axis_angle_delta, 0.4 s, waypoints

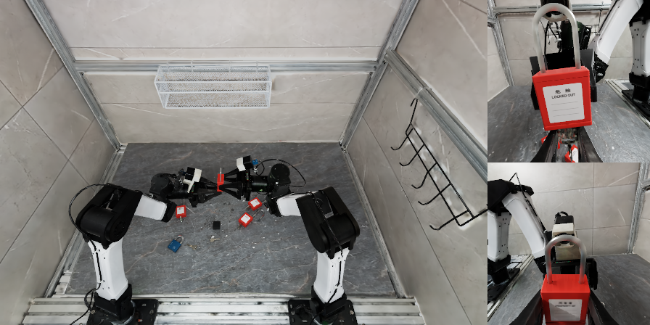R 337 4 241, -3 100 9, 100 4 -9, 38. L 336 25 199, -2 -100 7, -100 2 -2, 22. Camera -120 -65 880, 65 0 -76, 0 -100 0

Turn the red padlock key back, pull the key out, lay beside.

right position: -0.3 -0.4 3.7; rotation: 0.51 -0.84 -0.20 6.4; gripper: 0.0
left position: -0.2 0.1 -1.4; rotation: 0.46 0.87 0.19 2.0; gripper: 1.6
